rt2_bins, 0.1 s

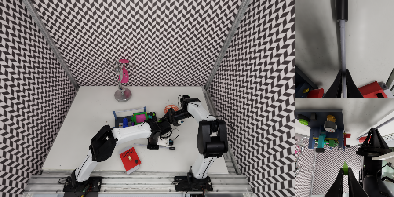R 307 -142 153, -7 87 -49, -99 -11 -6, 11. L 202 -93 27, -1 -4 -100, -99 11 1, 8. Camera -107 -60 880, 63 0 -77, 0 -100 -1

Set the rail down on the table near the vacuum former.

0 128 128 128 128 128 128 255 128 128 126 128 128 128 255
